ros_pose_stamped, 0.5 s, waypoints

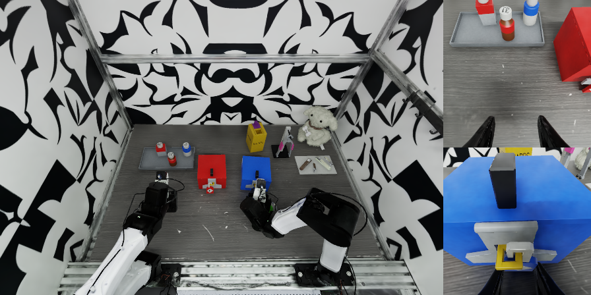R 316 -95 35, 91 -10 -40, -11 -99 -1, 31. L 262 274 110, 73 0 -68, 1 -100 0, 46. Camera -128 72 892, 63 -1 -78, -1 -100 1
right_pose: {position: {x: 0.3164, y: -0.0952, z: 0.0347}, orientation: {x: 0.835, y: -0.051, z: 0.547, w: 0.026}}
right_gripper: {position: 0.0314}
left_pose: {position: {x: 0.2625, y: 0.2735, z: 0.1096}, orientation: {x: -0.917, y: -0.003, z: -0.400, w: 0.001}}
left_gripper: {position: 0.0458}

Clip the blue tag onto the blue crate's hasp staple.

right_pose: {position: {x: 0.3135, y: -0.0962, z: 0.0220}, orientation: {x: 0.843, y: -0.041, z: 0.535, w: 0.021}}
right_gripper: {position: 0.0266}
left_pose: {position: {x: 0.2624, y: 0.2736, z: 0.1095}, orientation: {x: -0.917, y: -0.003, z: -0.400, w: 0.001}}
left_gripper: {position: 0.0459}
